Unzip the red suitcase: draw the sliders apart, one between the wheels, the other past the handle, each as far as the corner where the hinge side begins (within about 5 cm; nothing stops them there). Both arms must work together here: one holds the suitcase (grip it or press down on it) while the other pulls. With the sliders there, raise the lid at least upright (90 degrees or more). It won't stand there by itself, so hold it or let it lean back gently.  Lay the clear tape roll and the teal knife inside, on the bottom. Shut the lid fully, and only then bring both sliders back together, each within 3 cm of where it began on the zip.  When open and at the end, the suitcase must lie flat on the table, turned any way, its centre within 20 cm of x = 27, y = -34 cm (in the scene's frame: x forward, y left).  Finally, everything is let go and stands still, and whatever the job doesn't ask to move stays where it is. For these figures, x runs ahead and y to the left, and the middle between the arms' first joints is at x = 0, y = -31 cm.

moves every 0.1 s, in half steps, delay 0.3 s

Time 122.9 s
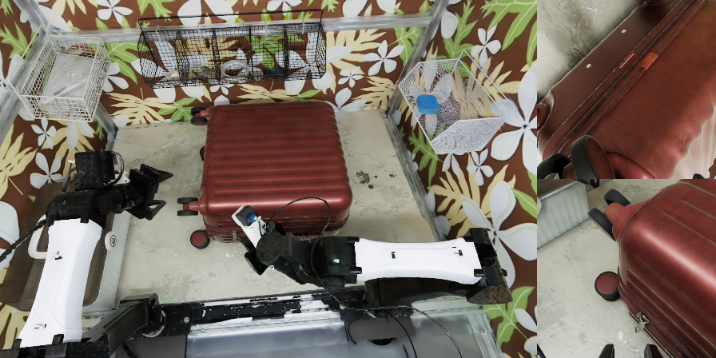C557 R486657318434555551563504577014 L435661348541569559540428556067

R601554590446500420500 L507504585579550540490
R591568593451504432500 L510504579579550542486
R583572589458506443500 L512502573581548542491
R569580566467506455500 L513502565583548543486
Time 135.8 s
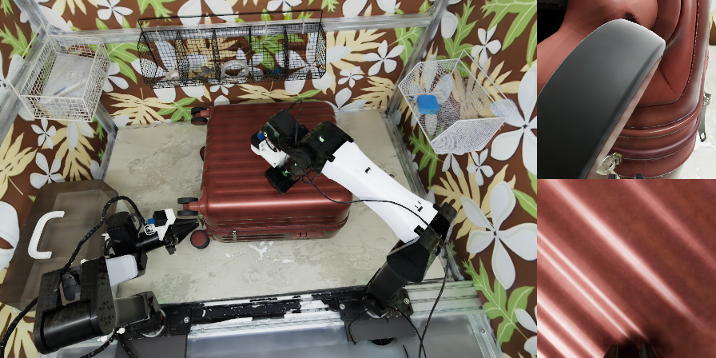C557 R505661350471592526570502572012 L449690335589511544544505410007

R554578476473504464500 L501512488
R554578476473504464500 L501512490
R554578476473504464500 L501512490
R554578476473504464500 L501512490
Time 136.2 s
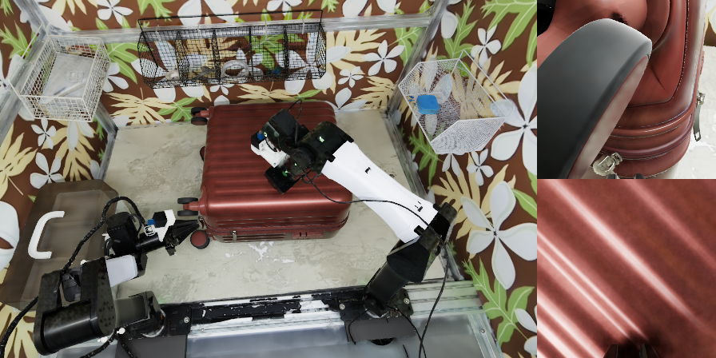C557 R505661350471592526570502572012 L449690335590511543543505410007

R554578476473504464500 L506528472491496509500
R554578476473504464500 L510544453481496517500
R554578474473504464500 L512544449480492525500
R554578474473504464500 L511544457480488530500
R554578476473504464500 L506542468479480532500
R554578476473504464500 L504542474479476534500
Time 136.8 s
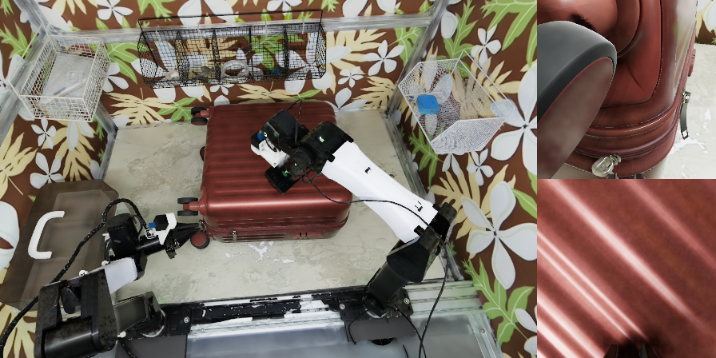C557 R505661350471592526570502572012 L452690330590514540540505408007

R554578476473504464500 L504540480479472532500
R554578476473504464500 L505538486480468530500
R554580476473504464500 L509532493484466527500
R554578476473504464500 L510526501486464523500
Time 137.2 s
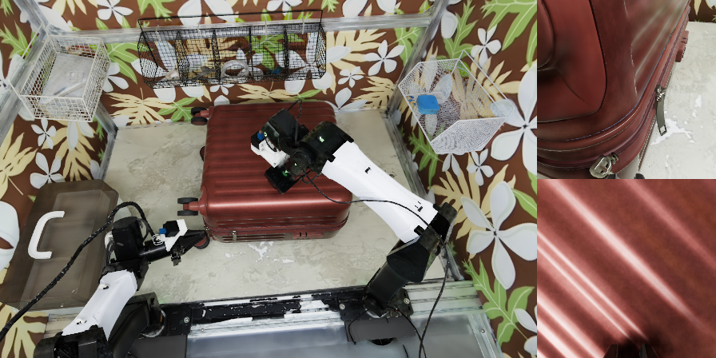C557 R505661350471592526570502572012 L456690326586527543542509410008

R554578476473504464500 L511516509493466517500
R554578476473504464500 L515508517497466514500
R554578476473504464500 L519502520499468510500
R554578476473504464500 L521496520501470508500
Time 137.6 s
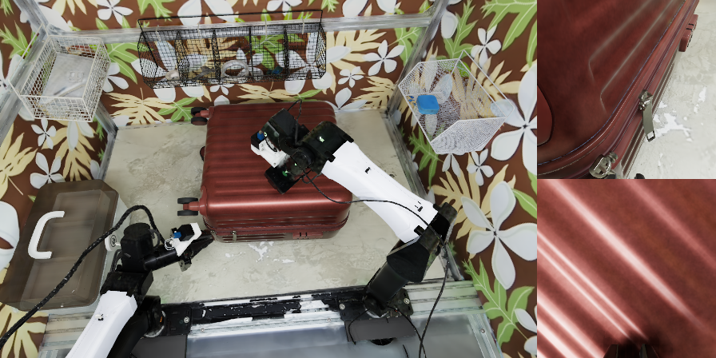C557 R505661350471592526570502572012 L462690324579537548548511413008

R554580476473504464500 L519496516502476506500
R554578476473504464500 L519496510502484504500
R554580476473504464500 L516500501502492504500
R554578476473504464500 L513502493502500504500
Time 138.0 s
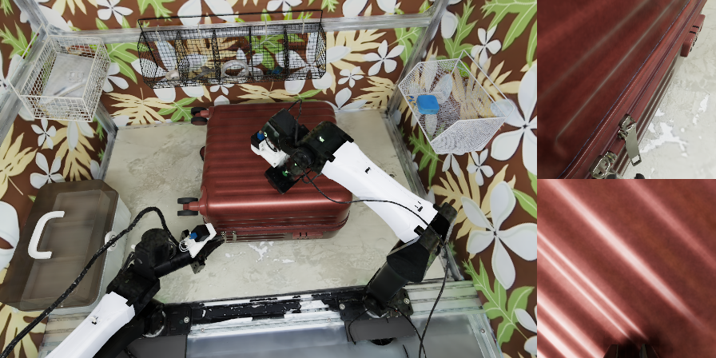C557 R505661350471592526570502572012 L469690323575540553553511416008

R554580476473504464500 L505502492
R554578476473504464500 L501502492
R554578476473504464500 L498502494
R554578476473504464500 L496502494
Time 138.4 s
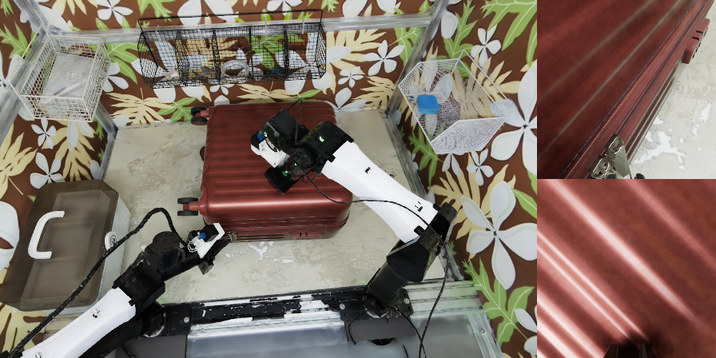C557 R505661350471592526570502572012 L472690323573541555555511417008

R554578476473504466500 L497502492
R554578476473504466500 L497502492
R554578476473504464500 L496502494
R554578476473504464500 L496504494
R554578476473504464500 L498502494
R554578476473504466500 L499502492
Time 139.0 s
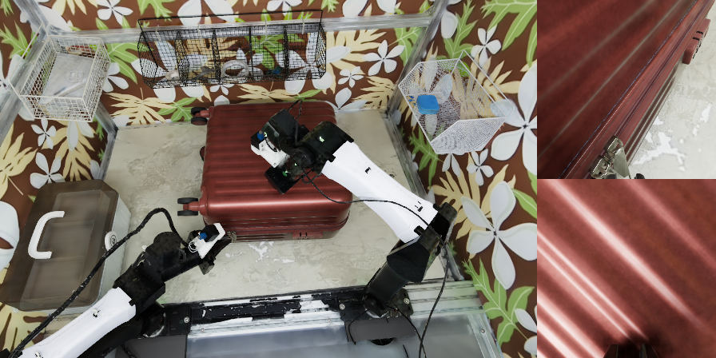C557 R505661350471592526570502572012 L472690323573541555556512418008

R554578476473504466500 L498502494
R554578476473504464500 L498500496500502502500
R554580476473504464500 L500498498
R554578476473504466500 L500498500500500500500
R552578476473504466500 L500498500500500500514
R552578478473504466500 L500498500500500500514
R546570482476504470500 L498502498498500500509
R537564485480504474500 L494500504500496500500
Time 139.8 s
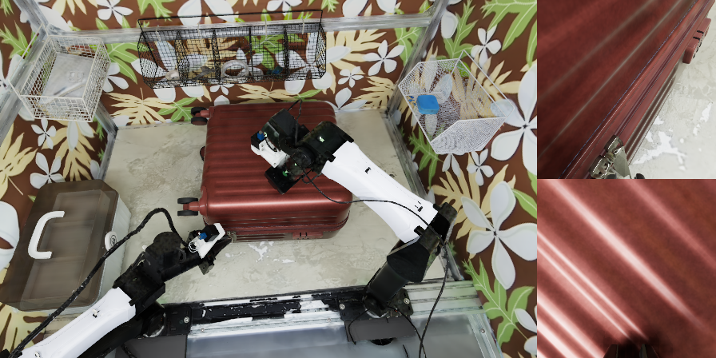C557 R505661350471592526570502572012 L472691323573541554555511417012

R523540494489504485500 L485510489494500506500
R508516505498502496500 L476518476489502509500
R495478512513502513500 L461516457485504509500
R488440519528502526500 L452502450487504507500
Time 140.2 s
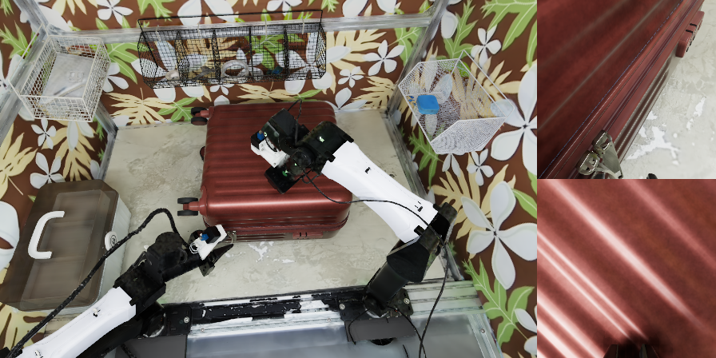C557 R505661351470592526570502572012 L473692322573543552554510416021

R497410514537504537500 L449470466500498498500
R506388504543504541500 L450450476506496494500
R514406495535504535500 L458442495513492493500
R517432493528504528500 L465438507519490493500
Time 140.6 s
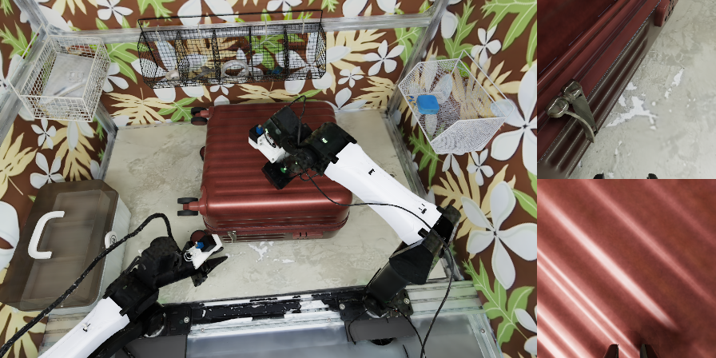C557 R501653354459583537570502572012 L467694313575549545549505413021

R519476493513504513500 L479448514521490494500
R519506491504504502500 L486452523520488496500
R515520493496504496500 L490458523520490496500
R514526495494504494500 L490458525518490495500
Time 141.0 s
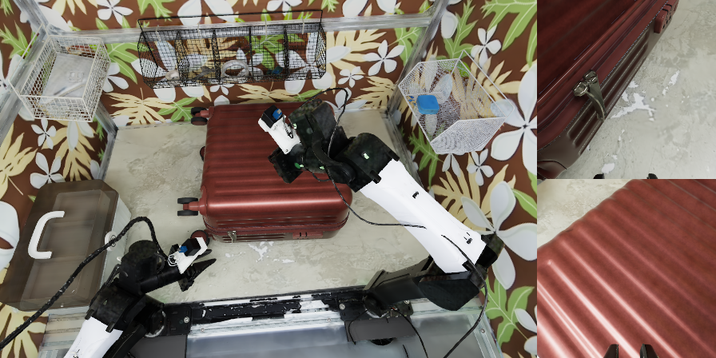C557 R503635353443563552569502572012 L462689311575547547551505414021

R514526497494504494500 L490460525518490495500
R516526497494506494500 L492460525518488495500
R516526497494506494500 L492460523518490497500
R516526495492506493500 L492460525518488497500
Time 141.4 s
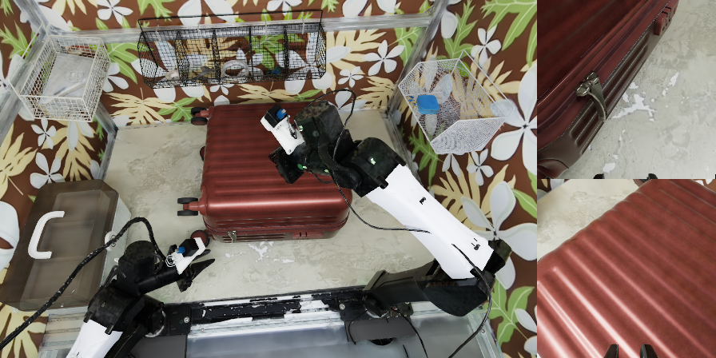C557 R502635353442562553569502573012 L462689311575546547551505414021

R514520497494504494500 L492464525518488497500
R512514497496504494500 L494472520514490497500
R512514497496502494500 L495484514510494499500
R510512499496502496500 L497490508504496498500
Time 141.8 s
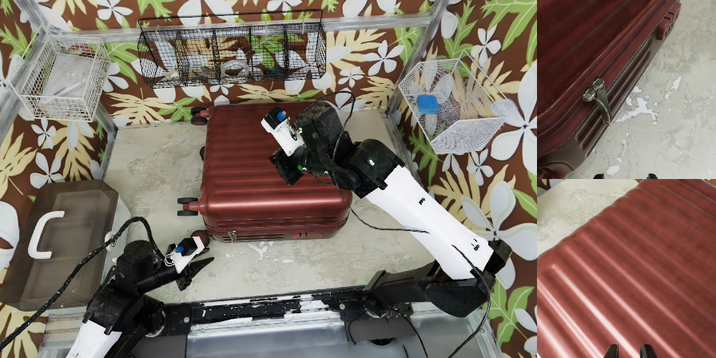C557 R503636352443563553569503572012 L461686312574544551553509415021

R506508498 L500496504
R504504500
hold
hold
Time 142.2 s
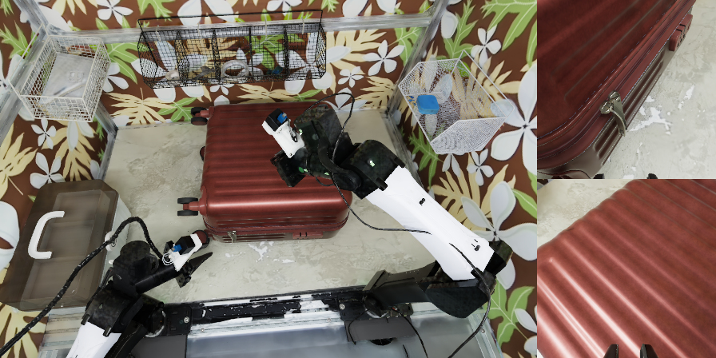C557 R504638351444565552570503572012 L461684314573541555555512417021

hold
hold
hold
hold
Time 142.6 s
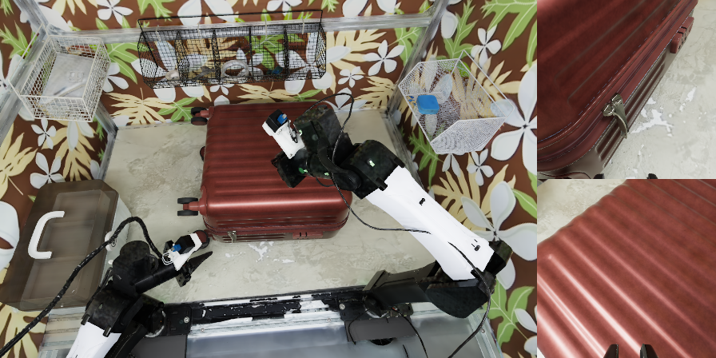C557 R504638351444565552570503572012 L461684314573540555555512417021

hold
hold
hold
hold
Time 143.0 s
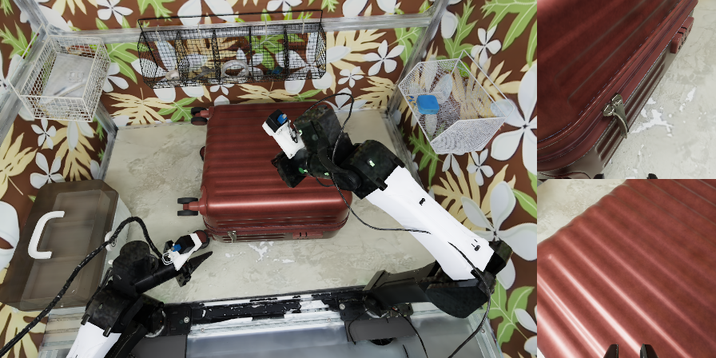C557 R504638351444565552570503572012 L461684314573540555555512417021

hold
hold
hold
hold
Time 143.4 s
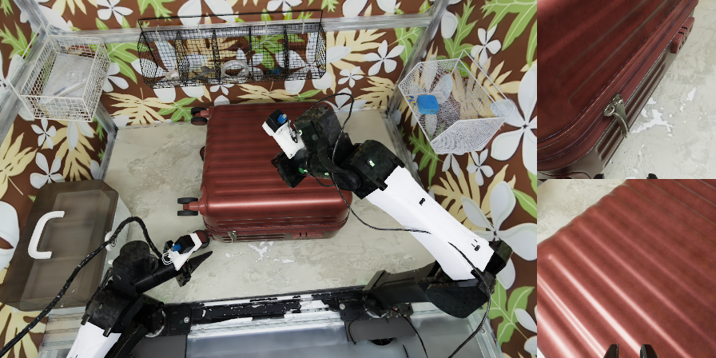C557 R504638351444565552570503572012 L461684314573540555555512418021

hold
hold
hold
hold
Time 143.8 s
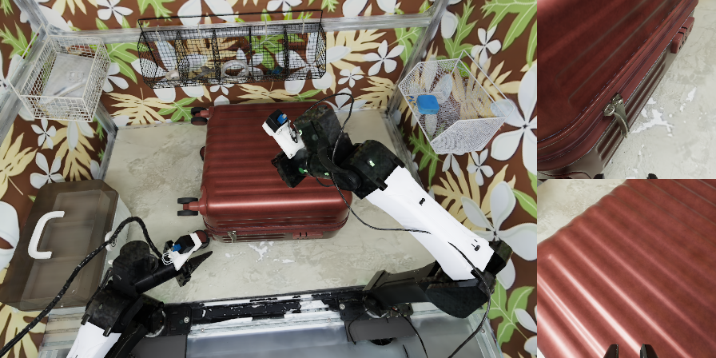C557 R504638351444565552570503572012 L461684314573540555555512418021

done
